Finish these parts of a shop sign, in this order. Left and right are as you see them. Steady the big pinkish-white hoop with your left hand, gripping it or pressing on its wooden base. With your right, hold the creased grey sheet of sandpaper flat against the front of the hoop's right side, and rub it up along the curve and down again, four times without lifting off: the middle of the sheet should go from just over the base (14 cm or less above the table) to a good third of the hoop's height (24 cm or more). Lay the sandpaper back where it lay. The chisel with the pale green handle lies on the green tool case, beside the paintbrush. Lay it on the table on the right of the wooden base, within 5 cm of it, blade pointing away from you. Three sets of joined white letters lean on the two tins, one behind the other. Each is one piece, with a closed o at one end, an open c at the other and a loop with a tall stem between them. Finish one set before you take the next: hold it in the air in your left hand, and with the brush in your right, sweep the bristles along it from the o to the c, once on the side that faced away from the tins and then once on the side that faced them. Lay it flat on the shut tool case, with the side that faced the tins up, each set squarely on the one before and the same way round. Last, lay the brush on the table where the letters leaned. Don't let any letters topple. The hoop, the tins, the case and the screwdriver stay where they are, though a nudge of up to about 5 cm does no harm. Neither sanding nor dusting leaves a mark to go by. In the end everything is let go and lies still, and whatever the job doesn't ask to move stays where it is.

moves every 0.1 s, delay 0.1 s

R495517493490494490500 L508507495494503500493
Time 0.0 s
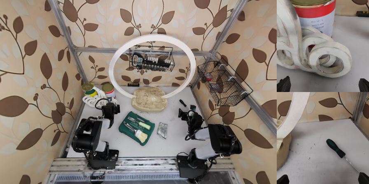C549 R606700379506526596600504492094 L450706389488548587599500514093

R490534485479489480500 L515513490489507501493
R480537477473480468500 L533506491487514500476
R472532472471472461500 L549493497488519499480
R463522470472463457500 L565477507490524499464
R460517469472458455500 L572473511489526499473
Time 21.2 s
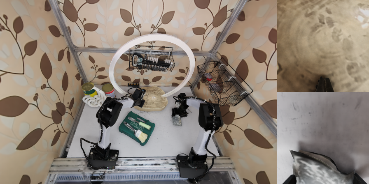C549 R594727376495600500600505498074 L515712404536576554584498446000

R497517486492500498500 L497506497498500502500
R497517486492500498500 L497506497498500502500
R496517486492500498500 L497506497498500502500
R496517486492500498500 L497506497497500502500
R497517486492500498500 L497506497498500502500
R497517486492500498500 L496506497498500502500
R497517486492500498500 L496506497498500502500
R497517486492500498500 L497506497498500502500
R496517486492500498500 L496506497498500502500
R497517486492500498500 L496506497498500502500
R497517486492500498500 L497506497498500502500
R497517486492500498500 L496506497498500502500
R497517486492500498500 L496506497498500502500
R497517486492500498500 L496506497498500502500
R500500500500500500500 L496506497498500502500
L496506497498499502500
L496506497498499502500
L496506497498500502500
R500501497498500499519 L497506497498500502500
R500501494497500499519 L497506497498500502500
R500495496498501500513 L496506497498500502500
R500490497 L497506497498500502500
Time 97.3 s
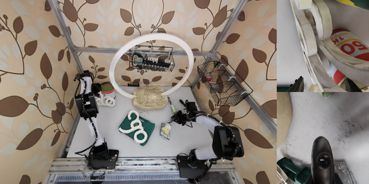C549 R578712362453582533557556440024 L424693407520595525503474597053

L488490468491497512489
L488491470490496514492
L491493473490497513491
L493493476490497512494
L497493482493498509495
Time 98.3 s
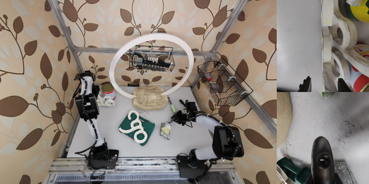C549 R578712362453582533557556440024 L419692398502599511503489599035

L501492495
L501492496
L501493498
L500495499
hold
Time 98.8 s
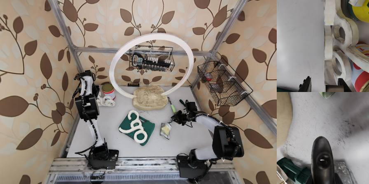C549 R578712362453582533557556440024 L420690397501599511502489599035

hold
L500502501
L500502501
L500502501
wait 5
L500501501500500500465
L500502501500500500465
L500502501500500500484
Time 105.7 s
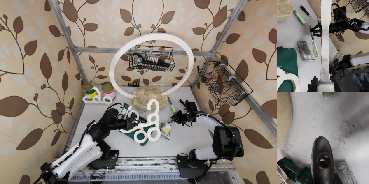C549 R577711362453582533556557440025 L506664331590532529543425449017

R437487492496495508500
R437484486495494508500
R446481484495494506500
R470478490495497503500
R487477493495498501500
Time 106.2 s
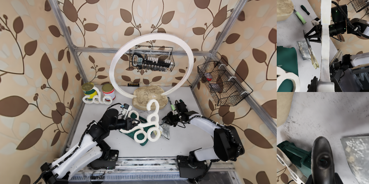C549 R555707355444580522559557443025 L506665331590533529543425450017

R500469509494499500500
R503462521494499500500
R503454538495499500500
R503454544494499501500
R502456543492499501500
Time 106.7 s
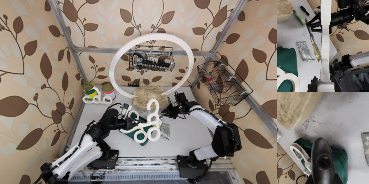C549 R556690369445580523559557443025 L506664331590532529543425450017

R502459541490498501500
R502460539489498501500
R503460537489498501500
R503464534491498501500
R504469533493498501500
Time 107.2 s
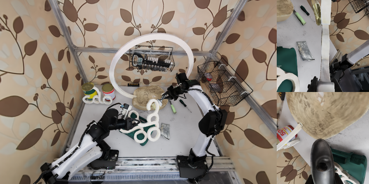C549 R556669394445580523558557442025 L506664331590532529543425449017

R508480529499497502500
R512490527505497503500
R528512514506498502500
R538524510509500501500
R549528491511505499500
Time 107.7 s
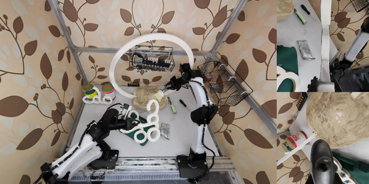C549 R565668404444578526557560443025 L506665331590533529544425450017

R553513479518508497500
R546490456524512496500
R539476444527515494500
R530475433526517492500
R527479431523519491500
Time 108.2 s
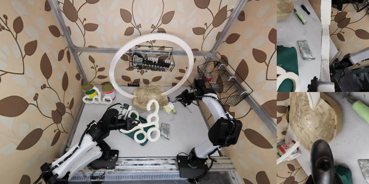C549 R585673379454575548550566444025 L506665331590533529544425450017

R522491431518524490500
R516502430513527490500
R507507434512529490500
R497508438512529490500
R487506451512522493500
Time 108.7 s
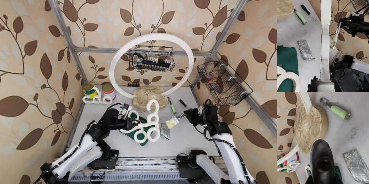C549 R587672349475566571546573449025 L506665331590533529544425450017

R486504463511518496500
R483503485507512498500
R478499500506507500500
R483488523505505501500
R482480538504500500500
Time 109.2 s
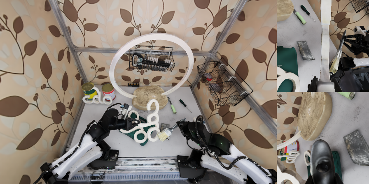C549 R572674334474560576550575457025 L506664331590533529543425450017

R487465554505499501500
R488450564506498502500
R490442571507498503500 L500502498
R491442571506498503500 L500502497
R492446569505498503500 L500502497
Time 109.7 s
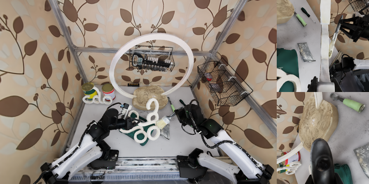C549 R571666354481565574550571450025 L506664332590532530544426448017

R493448568505498502500 L500502497
R494449567505499502500 L500502498
R495452565504500502500 L499502499
R496460551505501502500 L499502500
R497467538506501502500 L499502500
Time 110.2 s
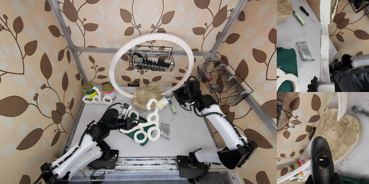C549 R568646383480563575547573451025 L506664331590532529543425449017

R498479520505501501500
R499487512504501501500
R499494507 L499500502
R499496507 L499500503
R499496507 L499500504
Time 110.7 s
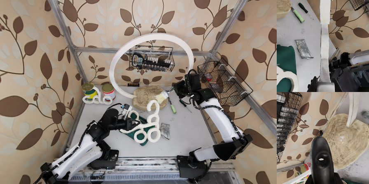C549 R568642387480561577546575453025 L506664330591532526542424449017

R499496507 L499500504
R499495506 L499500503
R499495505 L500500503
R500494504 L500499502
R501495503
R501498502
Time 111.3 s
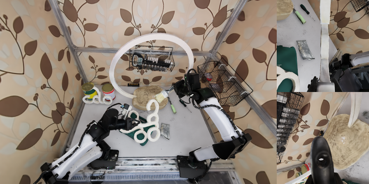C549 R568641388480559578546576454025 L506665331590533528543425450017

hold
hold
hold
hold
R502501498499499499490 L501499496499503498490
R503500497 L502498492498505497490
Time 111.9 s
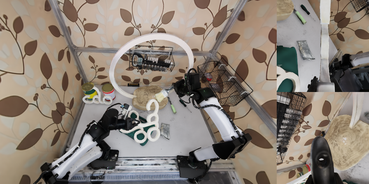C549 R568641388480559578546576455025 L506665331590533528543425450017

R508503493499498498490 L499503487493508495490
R512506488499496498490 L494509485488509494490
R518519479498495498490 L483524490482506493490
R521528471497493499490 L475538493477504493490
R522535466496492500490 L467548498474500493490
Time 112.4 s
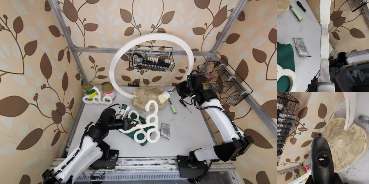C549 R574645386482561577547574452025 L502667331593529524537419455017

R520536466496492501490 L465552497473499492490
R517539468496491502490 L466549497474498491490
R514541469496491502490 L470545497474498489490
R507543474495489503490 L475538498474498488490
R500545478494488504490 L480531498476498486490
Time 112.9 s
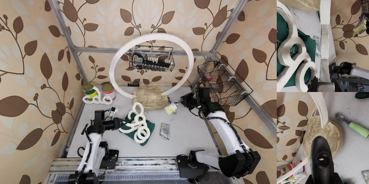C549 R587664373480568571548570447025 L483688341589533532538408491017

R489548484493486505490 L488522495482499486490
R483552486492484506490 L494513494488499488490
R479553488491484507490 L500508491494500491490
R479556490490483507490 L502508489495500493490
R479558489488484507490 L503508488495500494490
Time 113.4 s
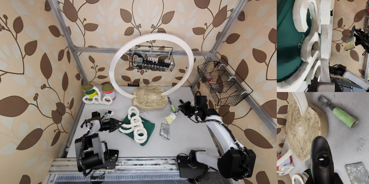C549 R585686369468575558552565444025 L479696343591529530528404507017

R480559487488485507490 L504508487494500495490
R482556485487487507490 L504506487494500496490
R483553484487488507490 L504506487493500496490
R486540485489490506490 L504505487493500497490
R489529486492492506490 L504505487493500497490
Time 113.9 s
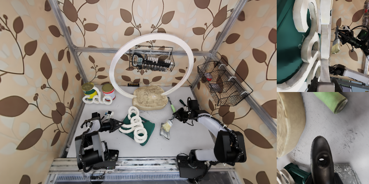C549 R581708366459582539556556440025 L479696342591527530527404506017

R491515488495494505490 L504505488493500497490
R492508488496496504490 L504505488493500497490
R492506488496497504490 L503505489493500497490
R493506487496497504490 L502504491494500498490
R494506487496497504490 L502502493495500498490
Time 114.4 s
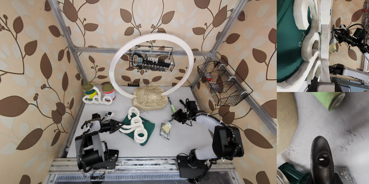C549 R580710366457582538557557441025 L480697341592526529525403507017

R494506486495497504490 L501501495495500499490
R494505487496497503490 L501500497497500499490
R496503491497498502490 L500500499
R498502493
R499501496
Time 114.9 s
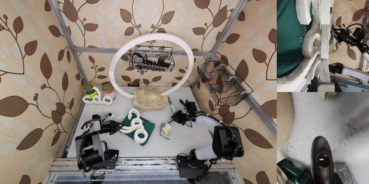C549 R579712363454582534557557440025 L480698339592526528524404510017

hold
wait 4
R501498501
hold
hold
hold
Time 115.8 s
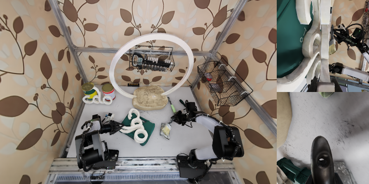C549 R578712362453582533557556440025 L480698339592526528524403510017

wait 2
L499502502498499501490
L498505503497499502490
L497511502493498505490
L496516502490497509490
L496520502489497517514
L495524502490497525500
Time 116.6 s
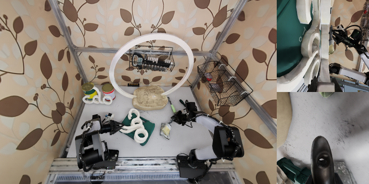C549 R578712362453582533557556440025 L480698339592527528524404515018

L494525502490497531516
L494517504494497530505
L494510504497500528517
L494506503499502527515
L490503497500505523514
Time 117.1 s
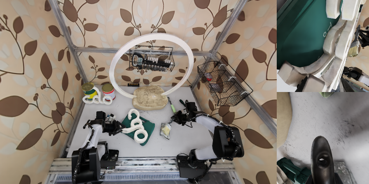C549 R578712362453582533557556440025 L480704336577561519556421524048

L486501492501507520507
L477496494501504515500
L470491497502501512500
L462485512500493510500
L458480522497488510500
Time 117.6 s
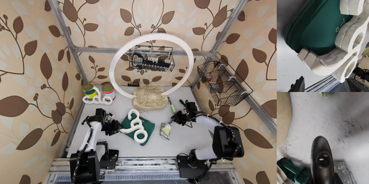C549 R578712362453582533557556440025 L472701335566573517568432529054

L457475538494484509500
L456473548493482509500
L455473557492480508500
L454474561490477507500
L453475563490475506495
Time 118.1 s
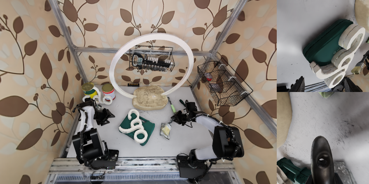C549 R578712362454582533557556440025 L454690354556580522562442554054

L453476564491473505495
L453477564492472505495
L452477564493471504500
L451479565495471504500
L450481565496470503500
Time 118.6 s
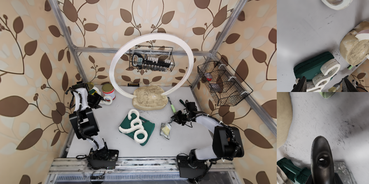C549 R579712362454582533557556440025 L438680378546584529545450574048

L450486565497471503500
L450489565497471503500
L453498561497473503500
L457504557498475503500
L464511547498479503500
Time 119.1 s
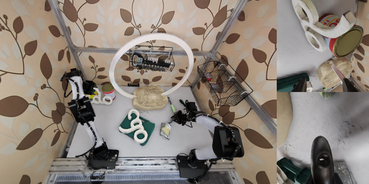C549 R579712362454582533557556440025 L418676405532586539516454587048

L469513542498482503500
L477511532499487503500
L482508525501491503500
L489505515501494503500
L492501510502496503500
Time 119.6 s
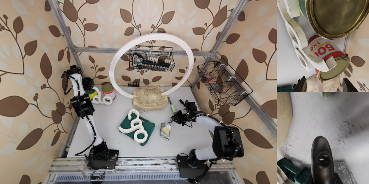C549 R579712362454582533557556440025 L411680415527588540504457590048

L493500509502497504500
L493500509503498504500
L493500509503498504500
L493500509503499504500
L494500509503499503500
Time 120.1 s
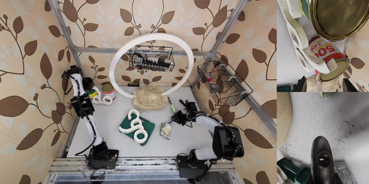C549 R579712362454582533557556440025 L410681415526588540502459591048

L496499508503500503500
L497500506
L499500504
L500500502
hold
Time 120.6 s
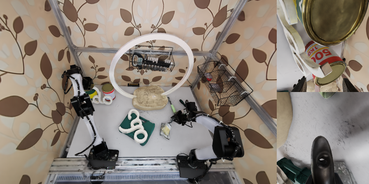C549 R579712362454582533557556440025 L408680417523588542503456590048

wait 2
L500503503500499500500
L499505506501499500500
L500512509501498501500
L501518510
L504524510
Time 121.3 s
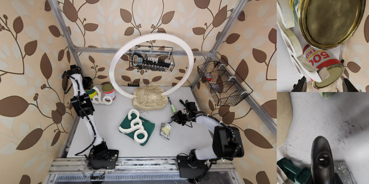C549 R579712362454582533557556440025 L408684419522588543502456590048

L506522510
L506517508
L505511505
L503502498501500501500
L502497491500501501500
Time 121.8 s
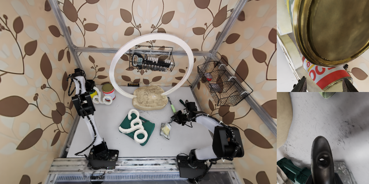C549 R579712362454582533557556440025 L409692421522588541501457590048

L502493480497500502495
L501489472496500502495
L502484467494499505500
L502481465493499506500
L500482464491498509500
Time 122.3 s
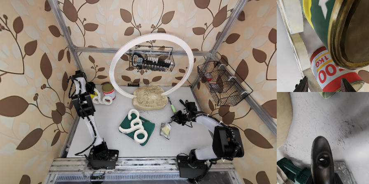C549 R579712362454582533557556440025 L410694414520591535501464593044

L500485463489497510500
L502489463487496512494
L503490465485496512494
L505491469485497512494
L505492472486498511500
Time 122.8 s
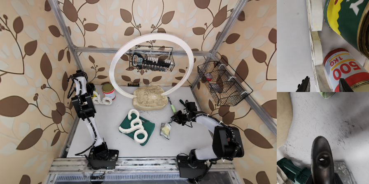C549 R579712362454582533557556440025 L410692406509597524502476597038

L503489479491498508500
L502488485495499505500
L501488489498499503500
L501488491
L501488492
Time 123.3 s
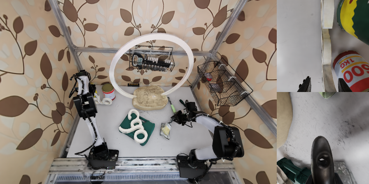C549 R579712362454582533557556440025 L411693402502599515502485599036

L502488492
L502488492
L502488493
L502489495
L501493497
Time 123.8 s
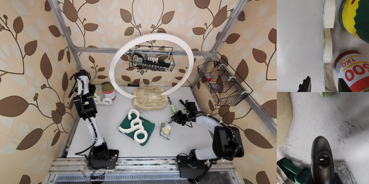C549 R579712362454582533557556440025 L412690401501599514502486599036

L500498499
hold
L500502501
L499502501
L500502501
L500502501
L500502501
L500502501
L500502501
L500502501
L499502501500500500464
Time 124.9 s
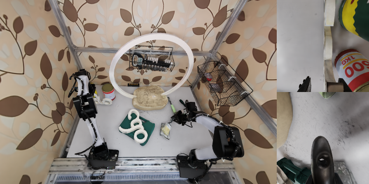C549 R579712362454582533557556440025 L412689400501599514502486599036

L500502501500500500464
L500502501500500500484
L500502501499500500483
L500502501499500500483
L502497497499500499490
L504494493499501497490
L510482488503501494490
L517470484507501490490
L532457473512501485490
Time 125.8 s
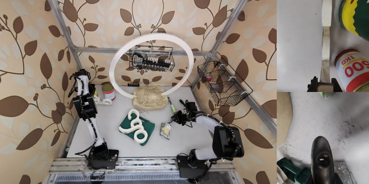C549 R579712362454582533557556440025 L413688399503599515502485599017

L543447466517502482490
L553446460521504480490
L558449460524505479490
L562458462524508480490
L565462465525511481490
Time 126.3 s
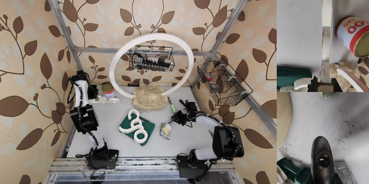C549 R579712362454582533557556440025 L432671381523591535501464593017

L566467468526516484490
L569470468528520487490
L568474468529524490490
L566476469530526493490
L561479472530528495490
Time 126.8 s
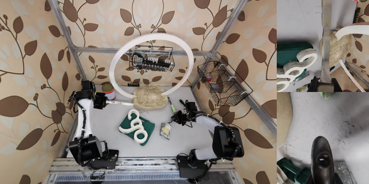C549 R579712362454582533557556440025 L458664364543575550515439578017

L557482474531529497490
L552485477531529499490
L549485478532530500490
L545484480534530500490
L542484482535529500490
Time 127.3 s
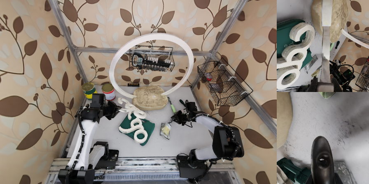C549 R579712362454582533557556440025 L479663351561560551539421547017

L540485483536529500490
L539484484537529500490
L536483486539527500490
L534484487539526500490
L532485486539525499490
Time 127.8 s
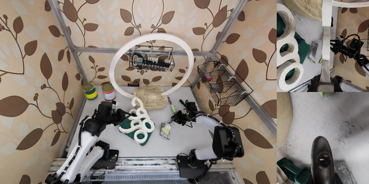C549 R579712362454582533557556440025 L494665340578547541551414501017

L531484485539525498490
L528487486536523497490
L526489486532521496490
L520488491526515495490
L515486494521511495490
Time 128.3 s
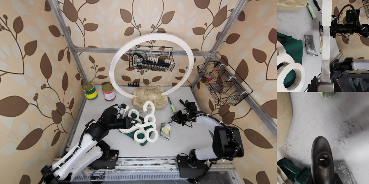C549 R579712362454582533557556440025 L504669331587541528549421463017

L510481500517507494490
L507480503514504494490
L506481504512503494490
L505482503511503494490
L505482503510503494490
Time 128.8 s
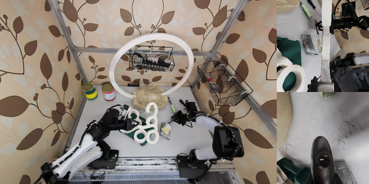C549 R579712362454582533557556440025 L505669331588539528548424456017

L505483502509503494490
L505484502508502494490
L504487501506502495490
L503490500504502496490
L502495499502501497490
